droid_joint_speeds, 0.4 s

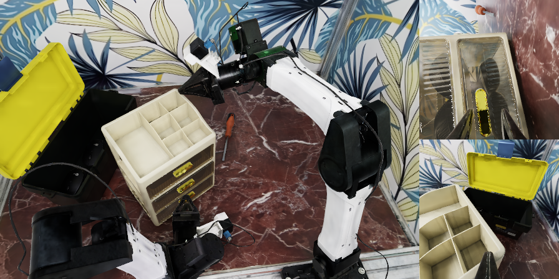R joints 19 108 100 -34 -62 -42, 394 -11 297, 3 95 -32, 100 -2 3, 0. L joints -80 113 34 38 -72 53, 214 11 58, 97 -7 -22, -22 6 -97, 33. Camera -120 -7 774, 60 -8 -80, -13 -99 0

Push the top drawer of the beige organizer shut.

[0.00, 0.00, 0.00, 0.00, 0.00, 0.00, 1.00, 0.00, -0.01, 0.01, -0.02, 0.00, -0.02, 1.00]
